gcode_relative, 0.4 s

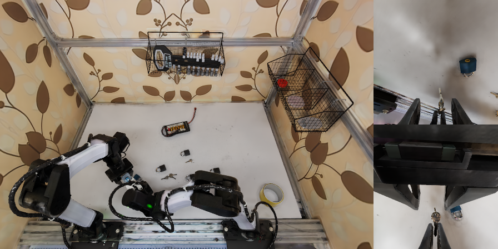R 164 179 69, 64 57 -51, 68 -73 2, 3. L 191 211 69, -20 -15 -97, 68 -73 -3, 36. Camera -156 -61 892, 63 0 -78, -1 -100 -1

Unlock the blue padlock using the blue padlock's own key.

T1 G91 G1 X-1.5 Y2.7 Z1.3 A-10.2 B-4.7 C0.3 S0.0
T2 G91 G1 X-0.1 Y-0.9 Z0.0 A0.0 B0.0 C0.0 S36.3
